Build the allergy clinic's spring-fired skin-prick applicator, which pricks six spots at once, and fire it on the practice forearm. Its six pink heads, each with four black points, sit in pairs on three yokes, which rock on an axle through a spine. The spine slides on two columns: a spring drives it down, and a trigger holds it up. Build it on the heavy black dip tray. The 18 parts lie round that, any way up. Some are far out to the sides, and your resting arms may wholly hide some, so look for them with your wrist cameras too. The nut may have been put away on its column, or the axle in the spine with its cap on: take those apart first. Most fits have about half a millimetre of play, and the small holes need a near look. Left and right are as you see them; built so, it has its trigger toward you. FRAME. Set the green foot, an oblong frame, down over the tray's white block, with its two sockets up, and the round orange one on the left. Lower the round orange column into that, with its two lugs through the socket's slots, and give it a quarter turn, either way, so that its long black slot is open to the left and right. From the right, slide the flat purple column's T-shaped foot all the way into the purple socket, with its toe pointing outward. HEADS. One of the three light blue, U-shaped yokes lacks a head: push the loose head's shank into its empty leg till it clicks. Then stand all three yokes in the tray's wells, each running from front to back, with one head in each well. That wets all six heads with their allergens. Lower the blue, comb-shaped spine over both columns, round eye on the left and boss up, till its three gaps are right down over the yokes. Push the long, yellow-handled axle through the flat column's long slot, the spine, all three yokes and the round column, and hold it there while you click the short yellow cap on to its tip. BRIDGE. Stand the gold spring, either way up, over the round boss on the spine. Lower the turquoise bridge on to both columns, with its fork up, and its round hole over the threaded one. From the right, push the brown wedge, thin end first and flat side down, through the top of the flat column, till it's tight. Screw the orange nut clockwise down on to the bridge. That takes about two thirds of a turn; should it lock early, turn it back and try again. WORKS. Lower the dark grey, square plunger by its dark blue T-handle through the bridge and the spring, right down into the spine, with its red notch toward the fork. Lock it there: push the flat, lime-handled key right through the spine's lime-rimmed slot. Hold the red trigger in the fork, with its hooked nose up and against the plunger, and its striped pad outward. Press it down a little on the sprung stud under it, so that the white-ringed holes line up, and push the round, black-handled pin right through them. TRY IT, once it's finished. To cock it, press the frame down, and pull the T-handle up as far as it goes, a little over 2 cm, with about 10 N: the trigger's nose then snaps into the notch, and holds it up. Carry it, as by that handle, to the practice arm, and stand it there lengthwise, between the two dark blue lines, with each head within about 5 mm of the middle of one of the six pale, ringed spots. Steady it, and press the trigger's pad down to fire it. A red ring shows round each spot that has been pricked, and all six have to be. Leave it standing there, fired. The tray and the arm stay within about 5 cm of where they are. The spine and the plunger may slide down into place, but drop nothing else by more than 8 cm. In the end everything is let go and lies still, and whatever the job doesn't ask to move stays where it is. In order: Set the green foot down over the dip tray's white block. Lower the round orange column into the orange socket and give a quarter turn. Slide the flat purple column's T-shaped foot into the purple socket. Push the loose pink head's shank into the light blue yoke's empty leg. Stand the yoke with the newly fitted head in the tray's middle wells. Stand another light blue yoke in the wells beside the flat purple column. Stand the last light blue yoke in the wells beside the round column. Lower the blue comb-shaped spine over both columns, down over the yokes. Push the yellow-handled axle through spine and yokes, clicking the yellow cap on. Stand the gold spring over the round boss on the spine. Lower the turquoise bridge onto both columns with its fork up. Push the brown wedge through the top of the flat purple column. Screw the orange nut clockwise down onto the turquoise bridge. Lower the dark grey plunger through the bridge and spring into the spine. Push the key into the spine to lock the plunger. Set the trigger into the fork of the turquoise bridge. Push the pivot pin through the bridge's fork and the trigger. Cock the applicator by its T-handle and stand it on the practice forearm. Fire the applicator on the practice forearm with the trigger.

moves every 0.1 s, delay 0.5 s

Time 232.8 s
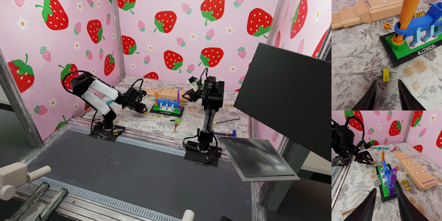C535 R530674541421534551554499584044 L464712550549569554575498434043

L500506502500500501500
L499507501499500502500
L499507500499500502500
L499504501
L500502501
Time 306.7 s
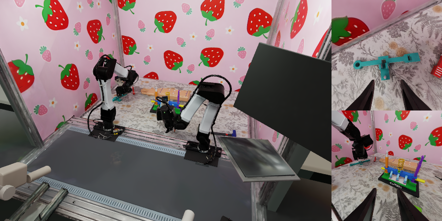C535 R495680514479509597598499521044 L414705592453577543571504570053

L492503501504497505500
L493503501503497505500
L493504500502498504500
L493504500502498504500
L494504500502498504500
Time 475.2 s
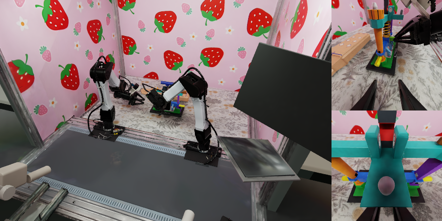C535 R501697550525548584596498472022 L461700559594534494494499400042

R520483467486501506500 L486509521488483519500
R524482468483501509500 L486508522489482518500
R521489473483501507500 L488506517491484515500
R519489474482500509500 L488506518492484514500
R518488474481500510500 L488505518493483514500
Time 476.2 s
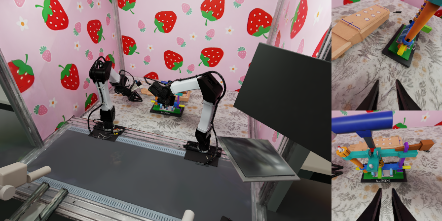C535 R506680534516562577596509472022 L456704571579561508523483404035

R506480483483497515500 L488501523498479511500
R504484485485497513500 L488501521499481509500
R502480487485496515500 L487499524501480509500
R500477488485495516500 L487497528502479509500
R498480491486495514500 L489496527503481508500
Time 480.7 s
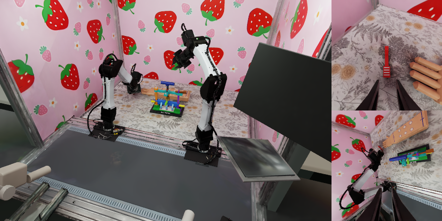C535 R513625539454573551564567462022 L437710614487567573598498519035

L500502498
L500502498
L500502498
L500502498
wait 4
L501500501
hold
L500500501
L500501502
L500501502
L500501502
L500499503
L499501507501500499500
L500503510
L500506513
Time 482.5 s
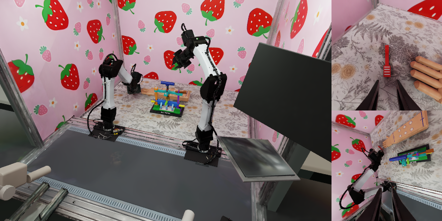C535 R513625539454573551564567462022 L437711613487568572598499519035

L498505515
L497502516503500499500
L498500515503500499500
L499497513503500499500
L499497511503499499500
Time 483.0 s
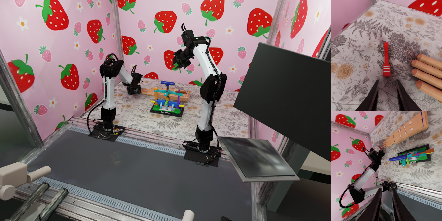C535 R513625539454573551564567462022 L437714613487569571598499518035

L498499511
L497501511
L497501510
L497500507
L498500505
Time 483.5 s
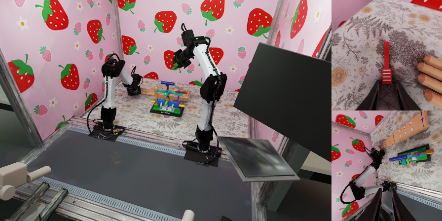C535 R513625539454573551564567462022 L437717616487569571598499518035

L498501503
L498501503
L498501503
L498501503
L498501501
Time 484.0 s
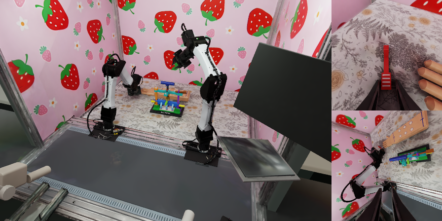C535 R513625539454573551564567462022 L436717618487568572598498519035

hold
hold
L499501499499500501466
L499501499499500501466
L500501499499500501484
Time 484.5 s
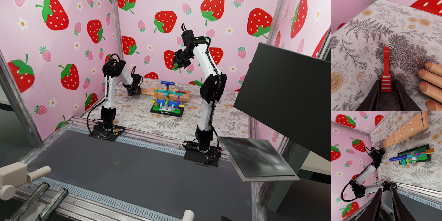C535 R513625539454573551564567462022 L436717619487567573598498519035

L500501499499500500484
L500500499499500500484
hold
hold
hold
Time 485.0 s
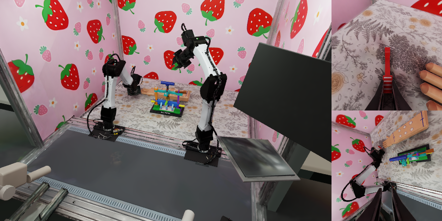C535 R513625539454573551564567462022 L436717619487567573598498519017

hold
R498500505502500501513 L499500497498500501490
R495499509503501501513 L499499495497500501490
R491506513503501502507 L499489495497501501490
R489513516 L499480495
R489521514500500500500 L503467493501504503490
R490520510499499499500 L508455494505506505490
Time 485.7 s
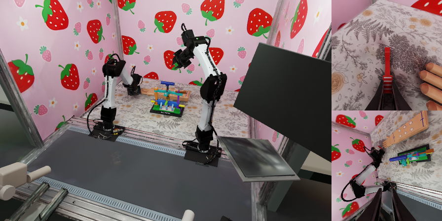C535 R513624539454573551564567462025 L436717619487568572598498519017

R493512506 L514446491509510507490
R495506504 L518446486511512509490
R496504503 L513458485509510508490
R497504503 L511463481509509509490
R497505503 L511464479509509510490
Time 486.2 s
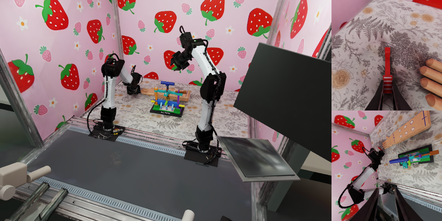C535 R511630543454573551563567461034 L435713617486571569598502517017

R497505502 L511463479509509510490
R498504502 L514458479511510509490
R499502501 L514457479512510509490
L513461477512509510490
L514460476512509510490
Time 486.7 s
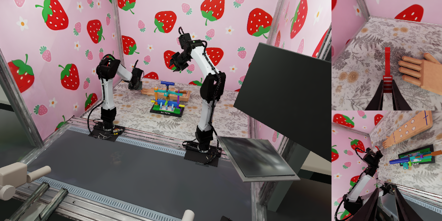C535 R510630544454572551563567461034 L442700611492565576600509503017

L514460475512509509490
L512461476512509509490
L513460475513509508490
L513461474513508508490
L514462474513508508490
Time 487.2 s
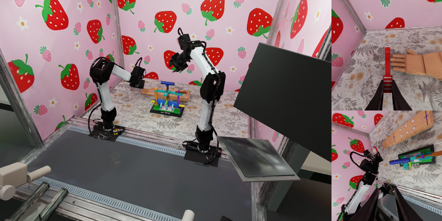C535 R509631544454573551563567462034 L450687601499556583597522487017

L514463473514508508490
L514464473514507507490
L514464472514507507490
L507471482511504504490
L506471482511503503490
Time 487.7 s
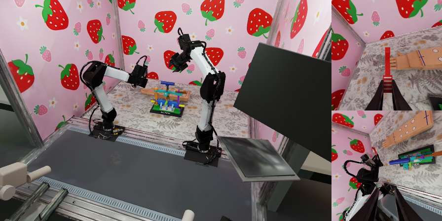C535 R509631544454573551563567462034 L459674590508545589591534474017

L509470479511504502490
L515465473513506502490
L510469480511504500490
L509468481511503500490
L512465479512504499490
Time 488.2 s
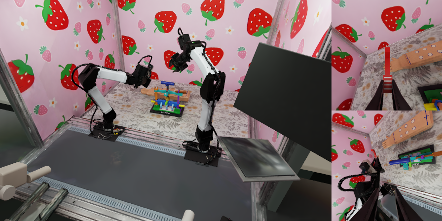C535 R509631544454573551563567462034 L466666581516536592583545467017

L518460473514506498490
L521456470514507496490
L520454471514506494490
L518455473513505493490
L518457472512505493490
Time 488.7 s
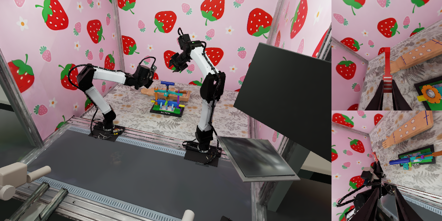C535 R509631544454573551563567462034 L472660572523530592575555463017

L519460471512505493490
L517465474510504493490
L516470478508503493490
L513472481507502492490
L511474483506502492490
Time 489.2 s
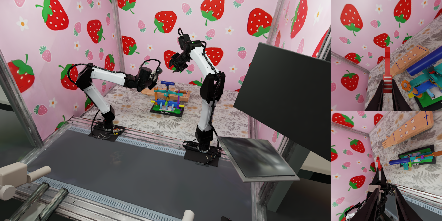C535 R509631544454573551563567462034 L483652558537520591565565460017

L509475485504501491490
L504477491503500491490
L503479493502500491490
L502482493501500491490
L504484492501501492490
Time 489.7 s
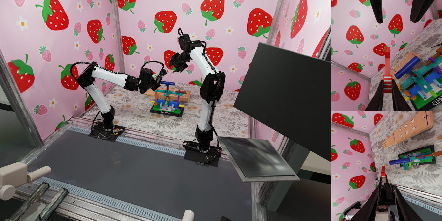C535 R509631544454573551563567462034 L491648547545512588559570460017

L504485492501501492490
L504484492501501492490
L504484492501501491490
L502484494500500491490
L500483496500499491490
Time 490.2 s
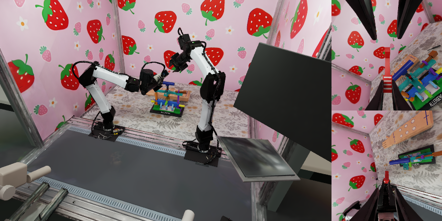C535 R509631544454573551563567462034 L494646544547510588558571460017

L499483498500499491490
L499483499500499491490
L499484499500499491490
L498484499499499491490
L498486499499499492490
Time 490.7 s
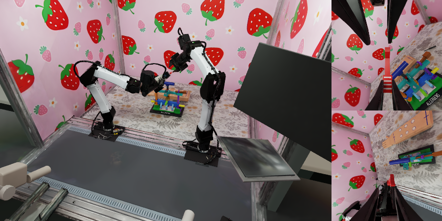C535 R509631544454573551563567462034 L496647542550510586556572460017

L498489499499499494490
L498493500499500496490
L498496500
L498498500
hold
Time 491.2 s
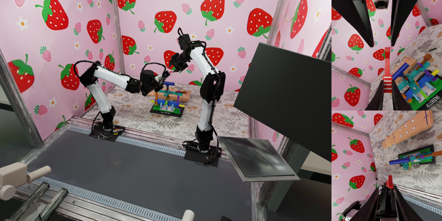C535 R509631544454573551563567462034 L496645541549508587558571460017

hold
hold
hold
hold
hold
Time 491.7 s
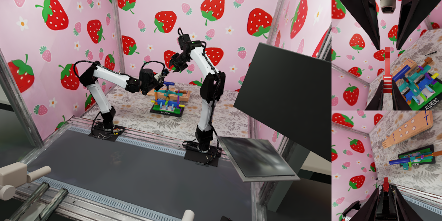C535 R509631544454573551563567462034 L495642541549506587562568460017

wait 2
R498500504
R495501508501500500500
R492504511
R490506514
R490508516
R492509517
R493510514
R494510513
R494510511500501499500
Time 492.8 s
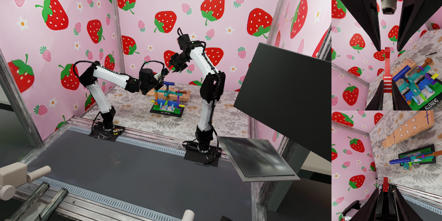C535 R508632544453573550564567462034 L495642541549506587562567460017

R495508511
R496506510
R497505510
R498504509
R498503509
